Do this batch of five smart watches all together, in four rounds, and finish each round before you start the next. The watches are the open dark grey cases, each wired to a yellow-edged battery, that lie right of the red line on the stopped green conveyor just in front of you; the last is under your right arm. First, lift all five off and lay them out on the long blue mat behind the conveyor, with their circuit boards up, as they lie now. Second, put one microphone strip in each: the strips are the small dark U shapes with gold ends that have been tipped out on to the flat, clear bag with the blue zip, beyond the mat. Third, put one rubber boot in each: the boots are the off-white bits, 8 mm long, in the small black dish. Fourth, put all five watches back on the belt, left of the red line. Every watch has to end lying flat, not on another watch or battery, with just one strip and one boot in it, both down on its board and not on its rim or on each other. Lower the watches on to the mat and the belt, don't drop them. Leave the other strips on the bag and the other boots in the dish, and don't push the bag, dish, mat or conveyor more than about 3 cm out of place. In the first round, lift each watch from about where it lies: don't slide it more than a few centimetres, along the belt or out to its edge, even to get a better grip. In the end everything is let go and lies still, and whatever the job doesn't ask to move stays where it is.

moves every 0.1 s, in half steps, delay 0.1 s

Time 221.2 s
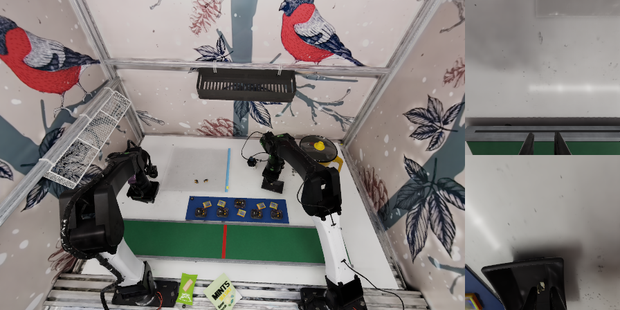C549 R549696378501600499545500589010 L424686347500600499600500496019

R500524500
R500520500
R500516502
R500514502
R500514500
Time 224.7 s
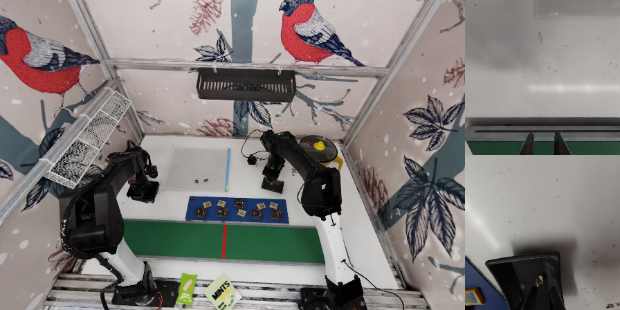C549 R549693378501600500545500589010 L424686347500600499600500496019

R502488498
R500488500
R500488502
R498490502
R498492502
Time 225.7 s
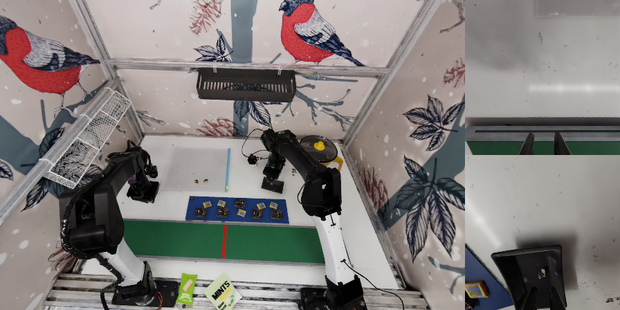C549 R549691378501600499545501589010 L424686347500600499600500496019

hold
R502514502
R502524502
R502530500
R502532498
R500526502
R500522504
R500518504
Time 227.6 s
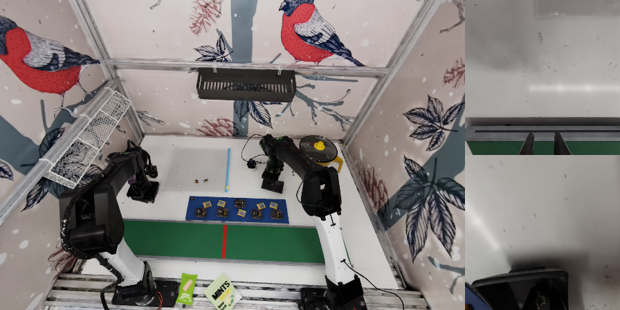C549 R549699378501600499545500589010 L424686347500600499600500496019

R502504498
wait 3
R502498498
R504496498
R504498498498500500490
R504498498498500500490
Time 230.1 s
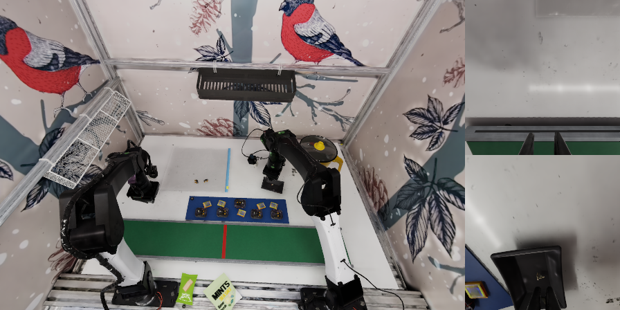C549 R549691378501600499545501589003 L424686347500600499600500496019

hold
hold
hold
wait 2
R500486502
R500474502
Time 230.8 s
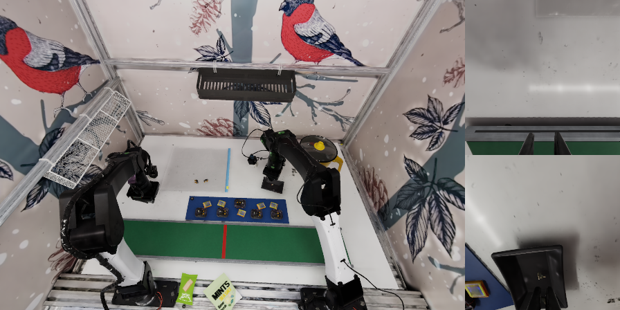C549 R549691378501600498545501589003 L424686347500600499600500496019

R500468494500502500498
R501472484498504498498
R502482462496518498498
R501482450500532500498
R501478438502544500498
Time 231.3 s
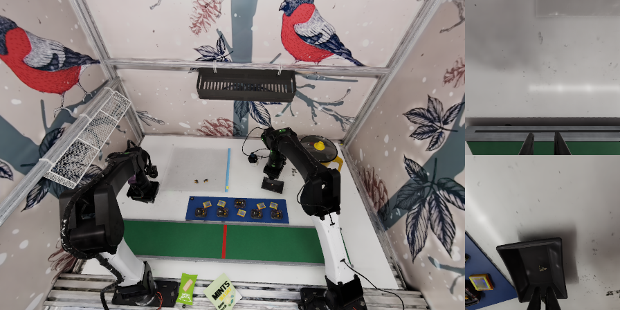C549 R550690375502600495548503588003 L424686347500600499600500496019

R495460446512552501498
R486454453518556503498
R481462447518558503498
R483472445516558503498
R485478445516560503498
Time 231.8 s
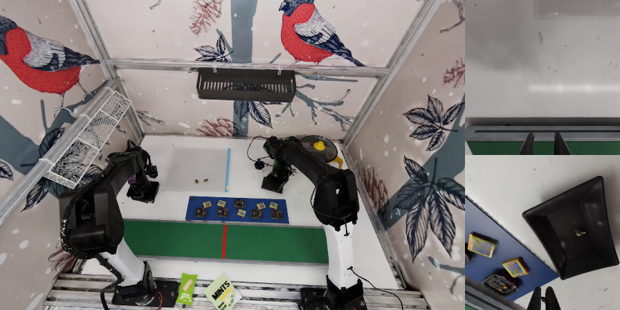C549 R552688361503600492572503569003 L424686347500600499600500496019

R485480447514560503498
R485480447514560503498
R485484451514560503498
R486490453514560503498
R488500463514560503498
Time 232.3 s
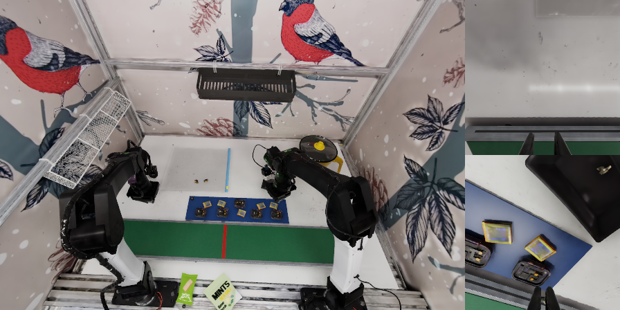C549 R552689347502600493592501538003 L424686347500600499600500496019

R488508471514558503498
R489504485512544503498
R488506493512538503498
R488504499514534503498
R490508497512532501498
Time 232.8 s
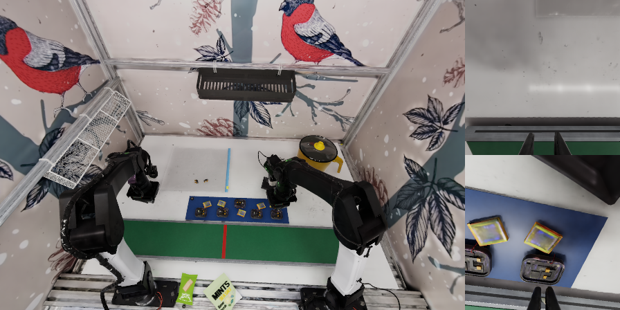C549 R552692343501600494599500514003 L424686347500600499600500496019

R490504497512528501498
R490498501512520501498
R492498500512518501498
R492500500510516501498
R494502500510516501498
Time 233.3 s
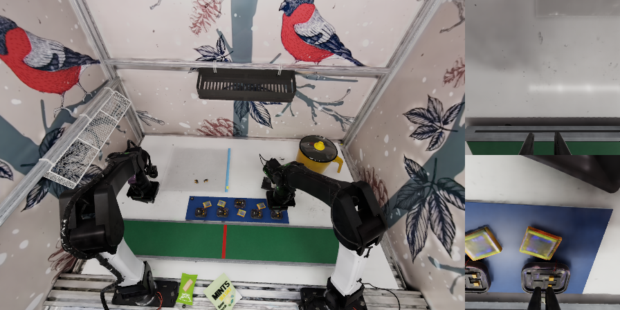C549 R551696342501600495600499500003 L424686347500600499600500496019

R494502500510514501498
R494498500510510501498
R494494500508506502498
R494492500508504500498
R494490500508502500498
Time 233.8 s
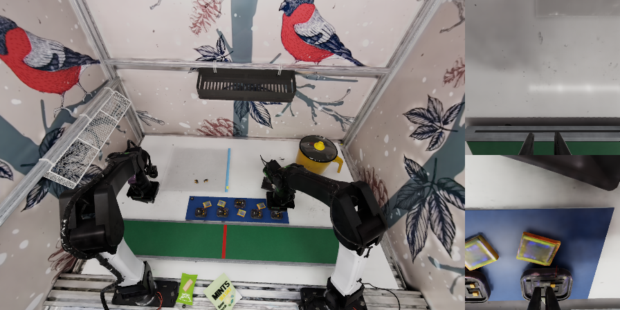C549 R551698342500600496600500494003 L424686347500600499600500496019

R494490500508502500498
R494490500508502500498
R496490498506500500498
R498490500
R502492502
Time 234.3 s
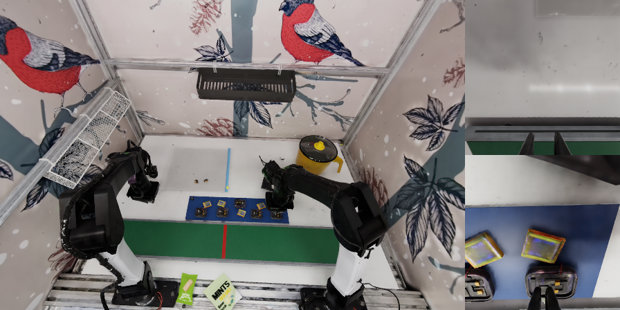C549 R550697341499600498600500493003 L424686347500600499600500496019

R502496502
hold
hold
hold
hold
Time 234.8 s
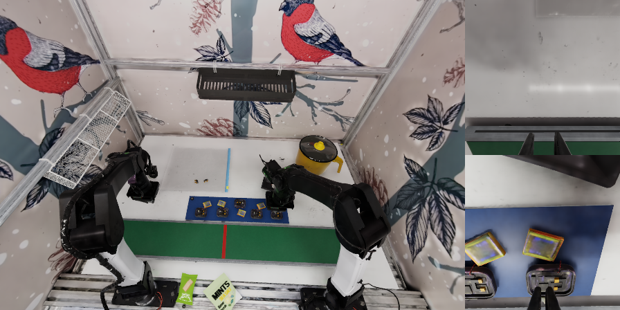C549 R550696342500600500600500493003 L424686347500600499600500496019

R500508498502498502498
R498512498
R498514498
R494510504
R496506506
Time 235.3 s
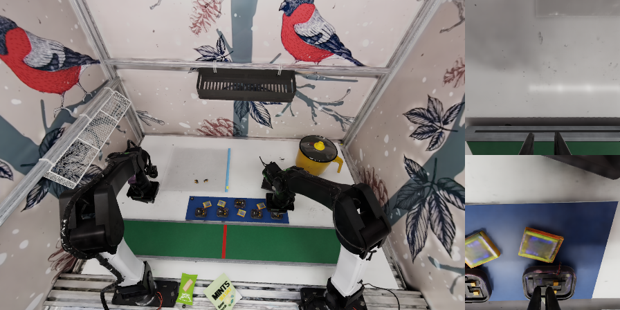C549 R550698341500600500600500493003 L424686347500600499600500496019

R496506506
R498504504
R498504502
R500504500
R500504500
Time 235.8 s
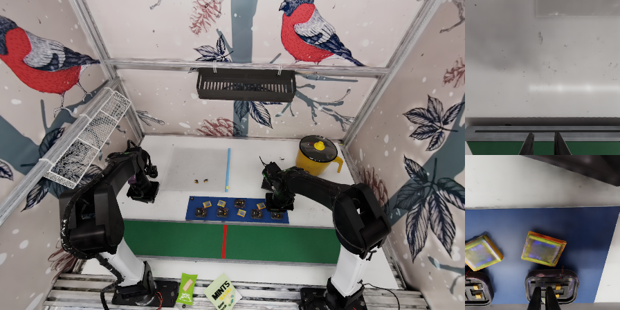C549 R550698342499600501600501493003 L424686347500600499600500496019

R500504500
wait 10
R500502500500498500514
R500502500500498500507
hold
hold
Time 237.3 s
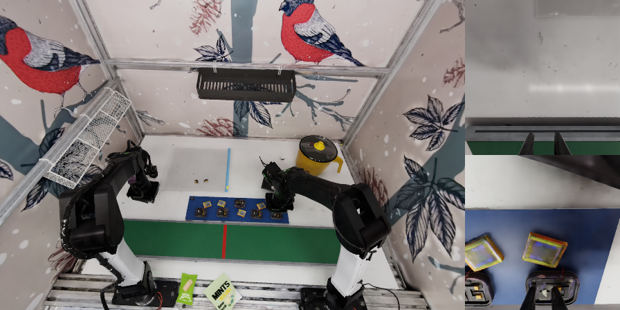C549 R550698342499600501600501494010 L424686347500600499600500496019

hold
hold
hold
R500498498 L522500499500500500540
R500494498 L544500496500500500540
R502490498 L568500492500498500525
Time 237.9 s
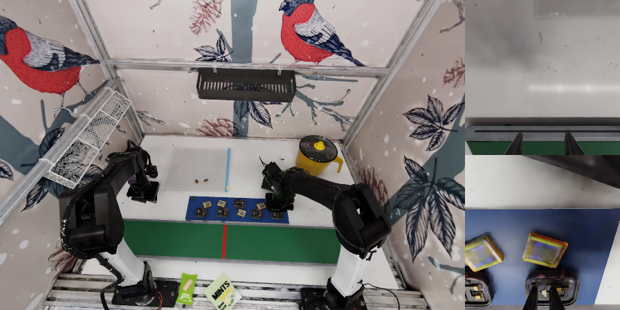C549 R550698342499600501600501495009 L424686347500600499600500496048

R504486498 L585500488500498500505
R504482498498500498500 L587496487502494500500
R506478498498500498540 L588494489504492500500
R506474498500502500540 L586494490504490500500
R506472502500502500537 L588496489504488500500
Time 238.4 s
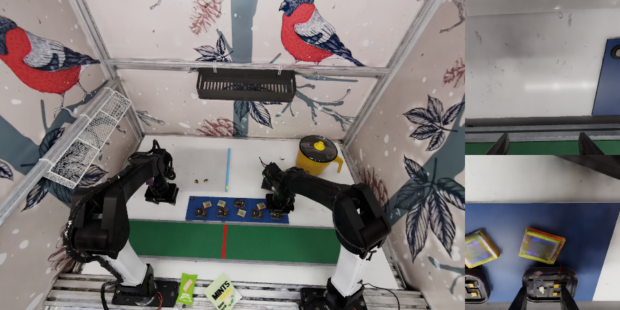C549 R551698340500600499600500495038 L441687345500600497600500492063

R504472504502500502516 L558496493502488500500
R502470506504500502508 L558496493502488498500
R502468508 L566496495502490498500
R504468508 L584496494502492498500
R503468510506502504500 L566496499502494500500
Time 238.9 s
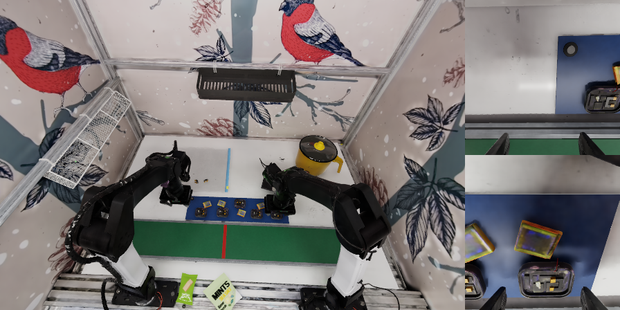C549 R551698339501600497600499496064 L455687343499600498600500494063

R503468510506502504500 L558508503502490500500
R501468510506502504500 L548520503500490500500
R501468510506502504500 L552524501500492500500
R501468512506502504500 L552522503502494500500
R501468512508502504500 L544516506504494498500
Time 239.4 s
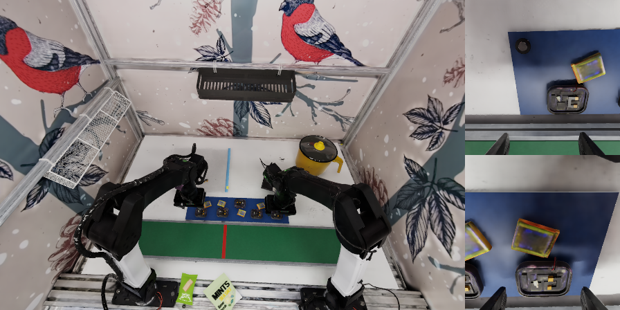C549 R552698339501600496600499496064 L468689341499600497600501494063

R499472512508502504500 L528518509504492498500
R498482506 L518520509504494498500
R500494502 L512524507
L508528502
L508530498
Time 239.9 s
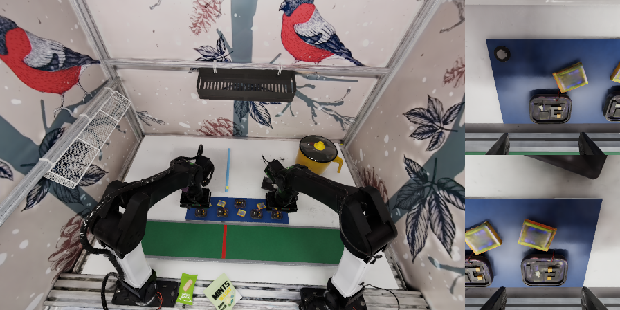C549 R552694340499600500600501495064 L471691342501600500600499496063

L506532496
L506528496
L506522496
L504516496
L504512496
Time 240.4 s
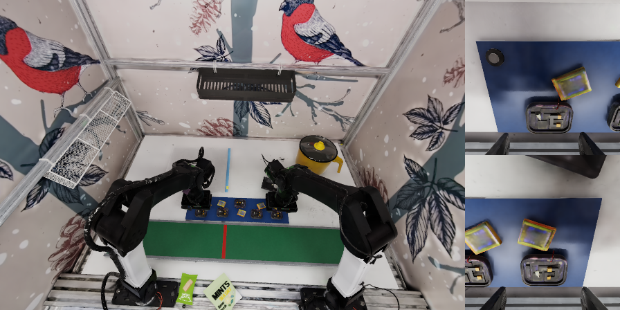C549 R552694340499600500600501495064 L472694342501600500600499497063

L504512496
L502512494
L502510494
L500506496
hold
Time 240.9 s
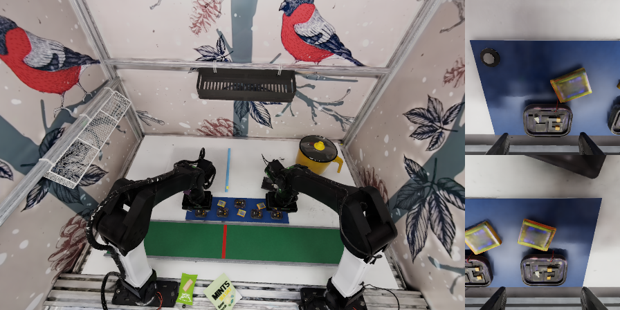C549 R552694340499600500600501495064 L472695342500600500600500497063

hold
hold
R500514502502500500500
R502526502504500502500
R502526500
R502524500 L504510500
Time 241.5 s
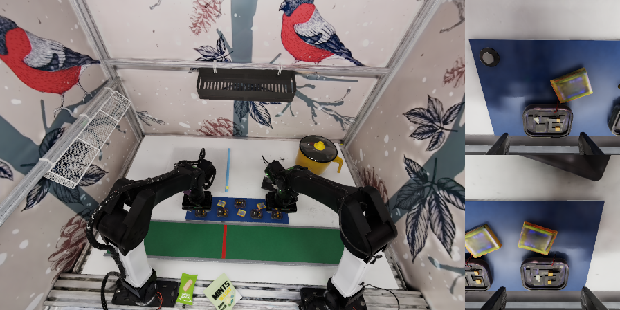C549 R552696340499600501600501495064 L472696342500600499600500497063

R498516504 L506516500502500500500
R498518502 L508520500504500498500
R500520498 L506518502
R500520498 L504514506
R500522498 L504514508
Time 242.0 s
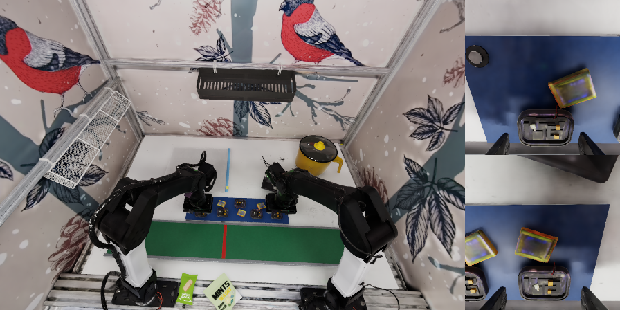C549 R552697341498600503600502495064 L473699341500600500600500497063

R502522496 L502514506
R502524494 L502512504
R504522492 L502510502
R502520494 L502504502
R502518494
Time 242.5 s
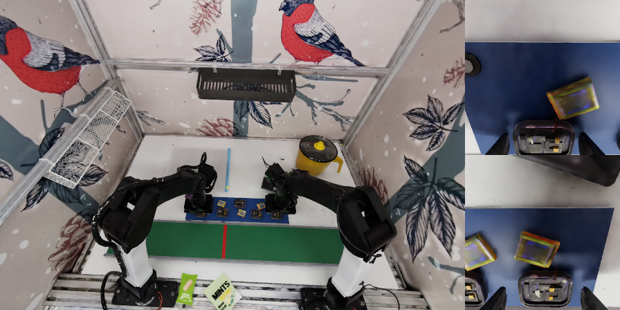C549 R552699341498600504600502495064 L473701342501600501600499497063

R502516494
R502516494
R504514494
R504512494
R502508494
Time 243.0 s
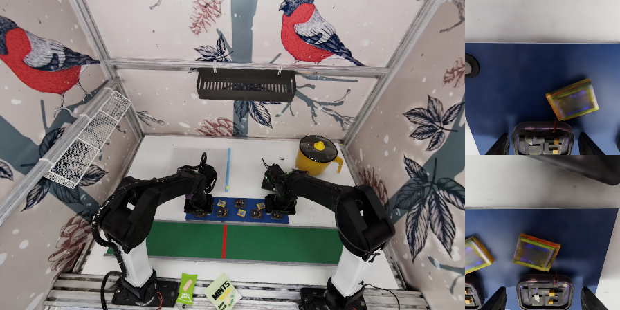C549 R552700341498600502600502495064 L473701342501600501600499497063

hold
hold
hold
hold
R500500500500500500483 L500500500500500500483
R500500500500500500483 L500500502500500500483
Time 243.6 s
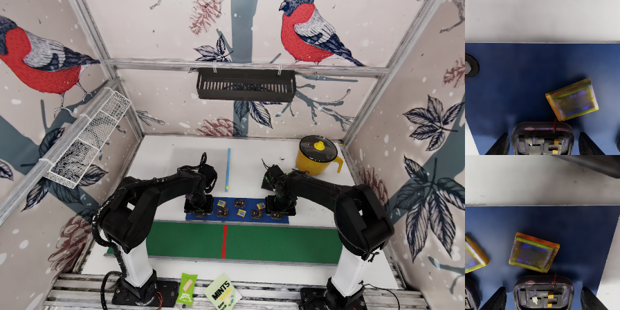C549 R552701341499600502600502495056 L473701342501600501600499497056

R500500500500500500491 L500500500500500500491
hold
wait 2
R500500500500500500490 L500500502500500500489
R500500500500500500490 L500500500500500500489
R500500500500500500491 L500500502500500500490
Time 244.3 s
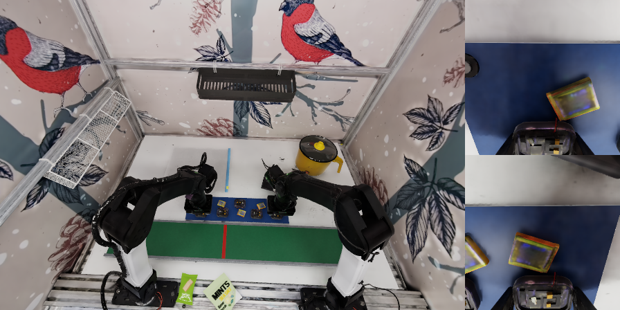C549 R552701341499600502600502495049 L473701342501600501600499497049

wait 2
R500480500 L500478500
R500460500 L500458500
R496434498 L500428502
R490410501 L502404506
R463416490 L478408493
R443430475 L453424476
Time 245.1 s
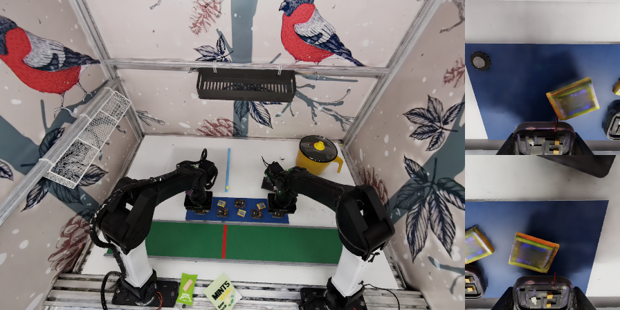C549 R552696341499600500600501494049 L474695343501600501600499497049

R432452461 L438446463
R426466460 L422470456
R426468466502506502490 L417484452
R420470470504508502490 L413490450
R437476479504506502490 L438486465500506500490
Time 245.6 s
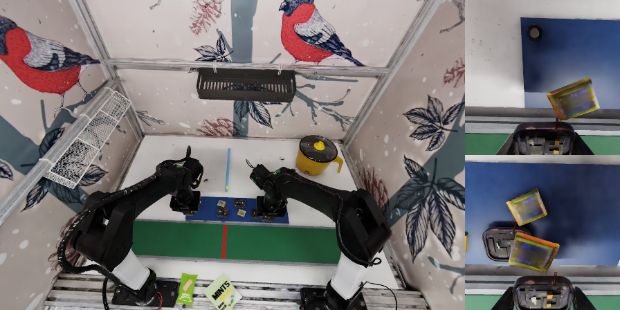C549 R539690334499600500600501497049 L462688337501600501600499500049

R439486475502506500490 L440486469502508500490
R438490471500508498490 L436488469502508500490
R424490468500506500490 L420490460502506500490
R439486475 L438488471502506498490
R439486475 L440488469502510500490
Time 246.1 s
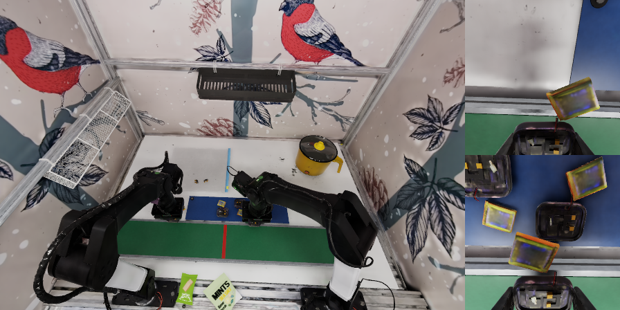C549 R525690328499600501600501497049 L448688330500600500600500501049

R437486473500506500490 L436492465500510500490
R422488466 L422494456500508500490
R438488469 L440490465500508500490
R440488469 L442490465502512500490
R438486469500506498490 L438492463500512500490
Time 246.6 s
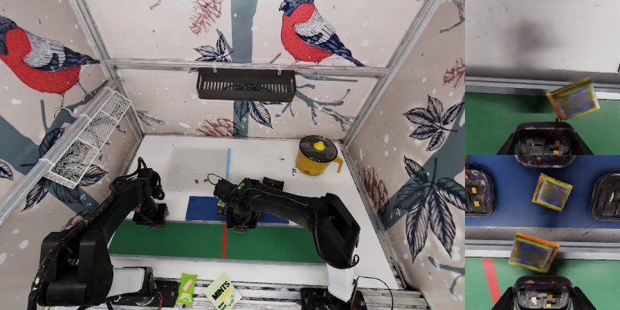C549 R512690322499600500600501497049 L434688324500600500600500500049

R424488466500506498490 L423496454500510500490
R440490467 L442494465500510500490
R444490465 L444494465500514500490
R444488465498506498490 L438496463500514500490
R430488464 L428496458500512500490
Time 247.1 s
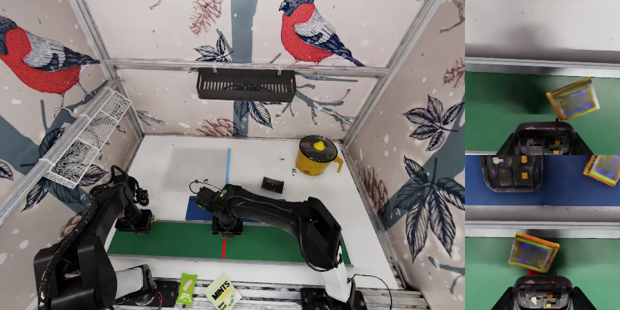C549 R500690317499600500600501496049 L421688318500600499600500501049

R442490467 L446496465502512500490
R456498468 L465504474502516500490
R467502474500504496490 L475512479502514500490
R467504478 L475516483502510502490
R467504478 L476516491504508502490
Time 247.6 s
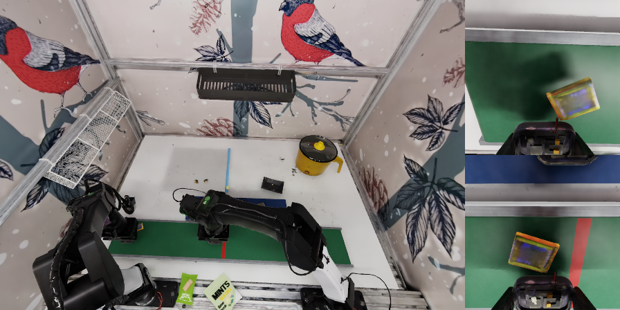C549 R488691312499600500600501495049 L411690311501600497600499499049

R479498481 L482510499504508502490
R487500489 L488512501504506502490
R494502492 L494514502502506502490
R494506494 L496518500
R494510494 L496518500
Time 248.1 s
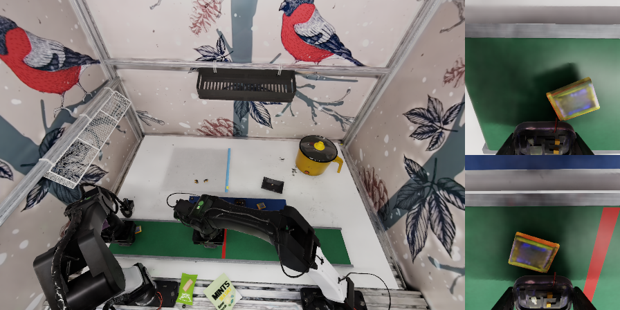C549 R486693310500600500600500494049 L409693311501600498600499497049

R494514494 L496516500
R496518492 L494516502
R498516492 L494510502
R496512492 L494506502
R496506492 L494506502
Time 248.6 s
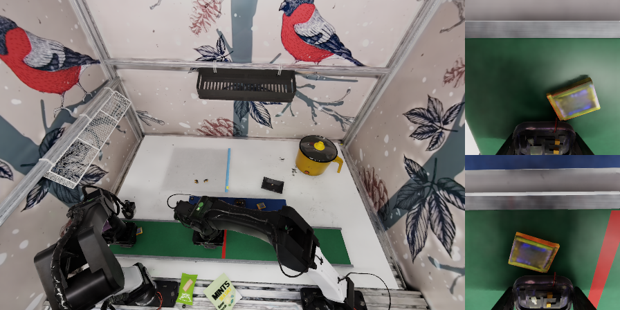C549 R486695310499600500600501494049 L409695310501600497600499496049

R496504494 L494508502
R496504494 L494506502
R496504492 L494506502
R496504494 L494506502
R496504494 L494506502
R498504494 L494506502
R498504496 L494506502
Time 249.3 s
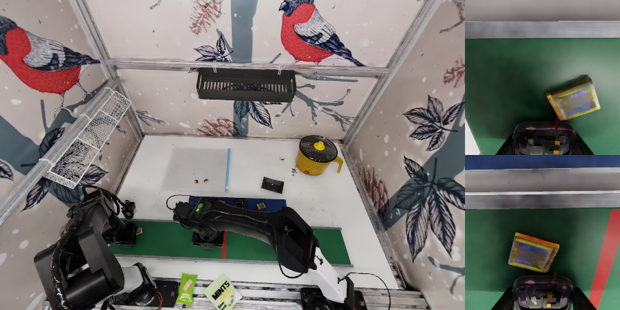C549 R485695310500600501600500494049 L409695310501600497600499496049

R498504496 L494506502
R498504496 L494506502
R498504496 L494506502
R498504496 L494506502
R498504496 L496506502
R498504496 L496506502
R498504498 L494506502
R498504498 L496506502
R498498498 L496502502
R498494498 L496496502
R498494498498500500516 L494496502504500502515
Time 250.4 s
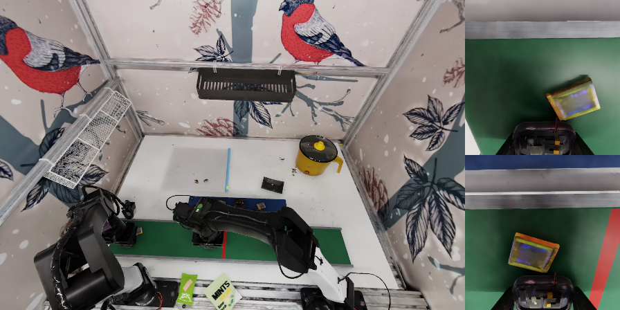C549 R485695310500600501600500494049 L409695310501600498600499495049

R498496498498500500516 L496496502504500502515
R498494498498500500512 L496496502502500502512
R502488506
R502488508 L498496498
R504488508 L500496498
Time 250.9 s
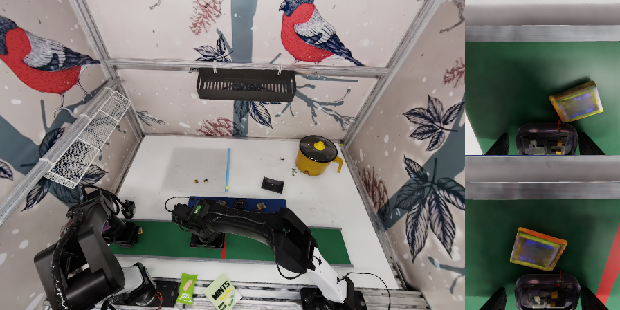C549 R484696308500600499600500495064 L409695311501600498600499496063

R504470508 L500484498
R506452508 L500470498
R506432508 L500458502
R510424505 L502448506
R537430510 L527454513
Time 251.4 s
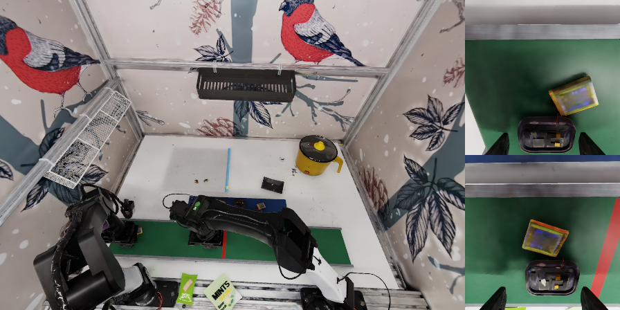C549 R483689309498600500600502495064 L409692311500600499600500496063

R561440517 L555464517
R587456523 L579476522
R598454533 L585482524500492498500
R598454541504500506500 L583486526502488500500
R564460535507498510500 L561486521502484500500
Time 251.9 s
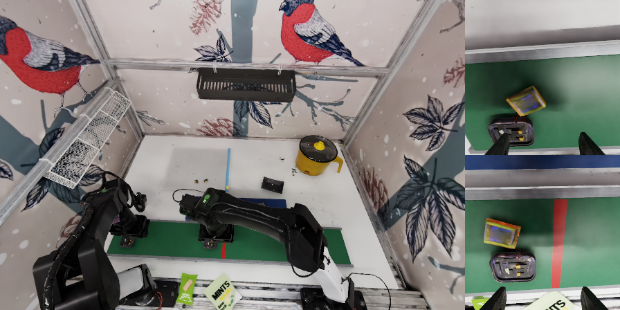C549 R495686310505600497600495493064 L421689315500600499599500489063

R558468533507496510500 L561488523502484500500
R562474533509494510500 L565488527502484500500
R580478534506494508500 L580488532502488500500
R564472533509496510500 L561490527502488500500
R562468539509496512500 L562490529502486500500
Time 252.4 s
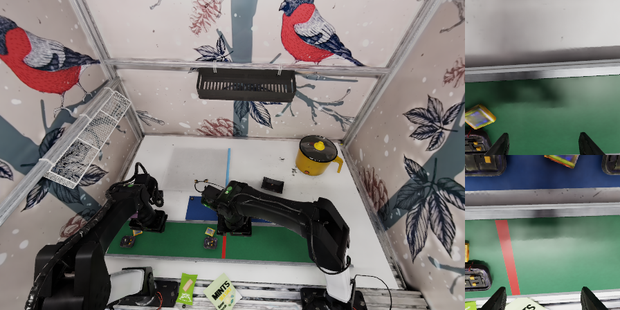C549 R511684316504600496600496493064 L437688320499600498599500489063

R564472537509496510500 L568490533504486500500
R580478534508496508500 L582490540504488500500
R566478529508496508500 L564492533504488498500
R566476531508496508500 L564492535504486498500
R568478533508494508500 L570492534504488498500
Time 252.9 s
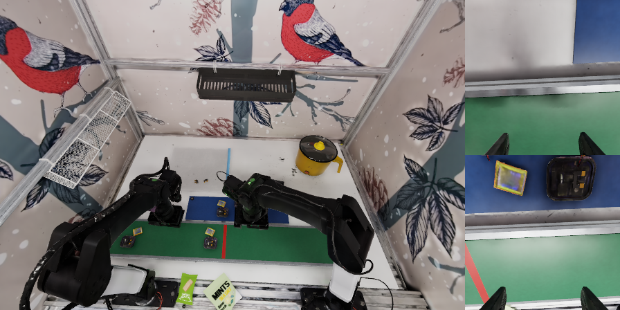C549 R523683320502600496600497492064 L448688324499600498600501491063

R582480534508494506500 L586492538504492498500
R568480529508494506500 L568492531502492498500
R568478529508494506500 L568492531502490498500
R570480528508494506500 L574492532502490498500
R584484528508494504500 L586494536502492500500
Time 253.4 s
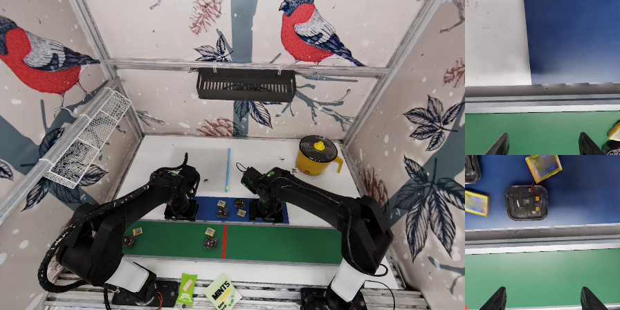C549 R536683326501600496600499493064 L463688330500600499600500493063

R569482524508494504500 L569494526502492500500
R569482524508494504500 L567494527502492500500
R571482526508492504500 L569494526502492500500
R585486526508492502500 L582494532502492500500
R571484522508494502500 L565496521
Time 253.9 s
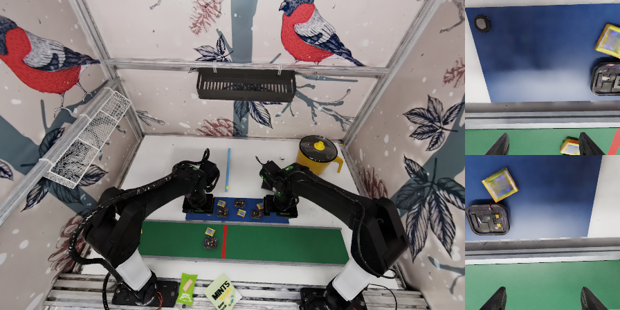C549 R549683330501600496600499492064 L477688336500600500600500494063

R571484522508492502500 L561504519498494502500
R575484524508492502500 L563510519498494502500
R587484525508492502500 L577516526498494502500
R571484518508494502500 L561512515
R565486517508492502500 L536516508
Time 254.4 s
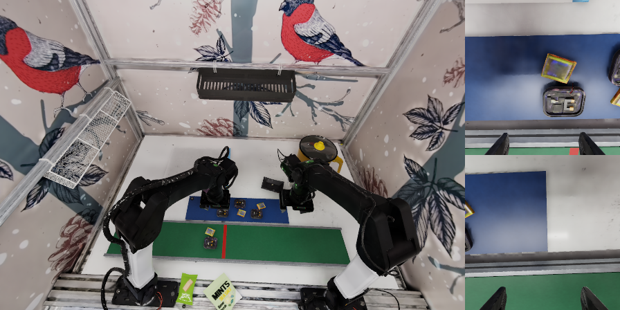C549 R566683336500600496600500490064 L493691342501600500600499494063

R561490515508490502500 L514520501
R561490515508492500500 L512524503
R559492515508494500500 L512526503
R547492512508494500500 L510526503
R534492508508494500500 L508518502
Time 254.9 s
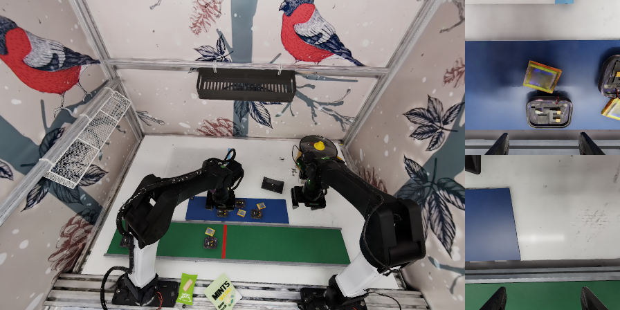C549 R575683339499600497600501493064 L495694342500600499600500496063

R526498507506494500500 L506514500
R522504505506496500500 L502512498
R522508505506496500500 L502512496
R522512503 L502512494
R522512503 L500510494
